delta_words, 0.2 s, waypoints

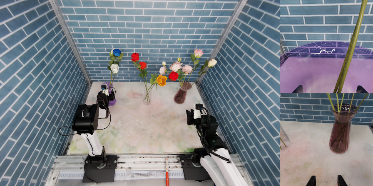R 348 667 412, -11 30 95, 99 -1 12, 28. L -254 712 635, -5 12 99, 100 0 5, 69. Camera 876, 1 76 65, 100 -1 0

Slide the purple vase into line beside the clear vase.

R right 0 tipaway 0 open 1 L right 6 down 1 tipaway 2 cw 1 close 42
